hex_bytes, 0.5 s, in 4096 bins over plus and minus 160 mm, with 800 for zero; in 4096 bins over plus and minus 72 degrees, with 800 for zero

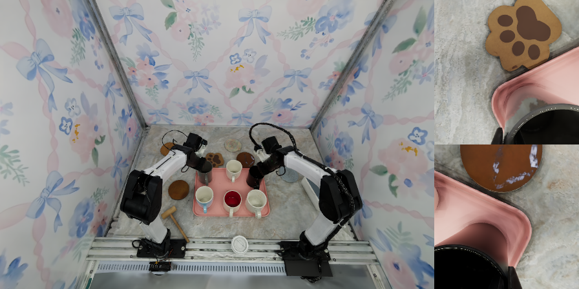R 245 810 484, -13 95 27, 90 0 45, 6. L -84 792 505, 18 91 37, 90 0 -44, 8. Camera 902, 1 78 63, 100 -1 0

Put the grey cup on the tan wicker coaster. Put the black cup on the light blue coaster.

74DC8266477684C9B1FFF9B52937358AC83169CFFF
